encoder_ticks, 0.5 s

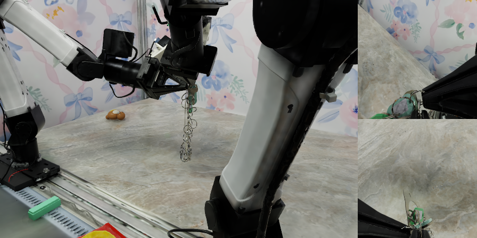R joints 57 69 66 -44 19 34, 229 -58 241, 63 35 -70, 33 -93 -17, 2. L joints -45 76 34 32 30 -33, 229 -28 224, 27 -95 -14, -73 -30 61, 2. Camera -304 -423 361, 76 57 -31, 60 -80 -1
2700,2838,2794,1551,2269,2430,2,1537,2913,2440,2416,2390,1674,2

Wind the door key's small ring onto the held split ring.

2700,2837,2794,1551,2269,2430,0,1537,2913,2440,2416,2390,1674,0
